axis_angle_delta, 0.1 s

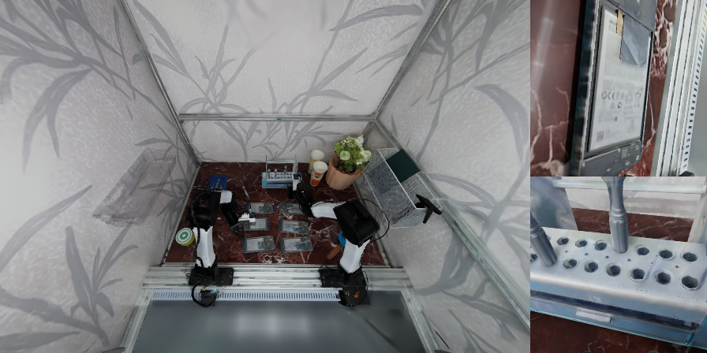R 461 -98 107, 87 26 -41, 26 -96 -7, 30. L 177 174 39, -64 -49 -59, -60 -17 78, 4. Camera -111 53 895, 63 1 -77, 1 -100 0

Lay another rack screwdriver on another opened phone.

right position: 2.6 0.5 2.8; rotation: -0.12 -0.91 0.39 11.7; gripper: 3.0
left position: -0.4 0.0 0.8; rotation: -0.37 0.93 0.07 1.6; gripper: 0.4
